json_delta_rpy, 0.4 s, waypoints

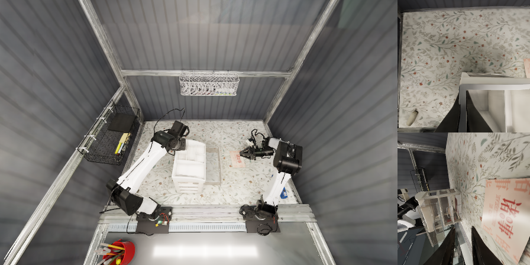R 346 -255 88, 10 93 -36, -3 -36 -93, 25. L 318 169 248, 49 0 -87, -4 -100 -2, 9. Camera -106 47 894, 63 0 -78, 0 -100 0

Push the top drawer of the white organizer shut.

{"right": {"position": {"x": -63.2, "y": 115.3, "z": 82.7}, "rotation": {"roll": 2.6, "pitch": 1.1, "yaw": 3.5}, "grip": 0.27}, "left": {"position": {"x": 0.2, "y": -0.1, "z": 0.1}, "rotation": {"roll": -0.1, "pitch": -0.1, "yaw": 0.0}, "grip": 0.00}}
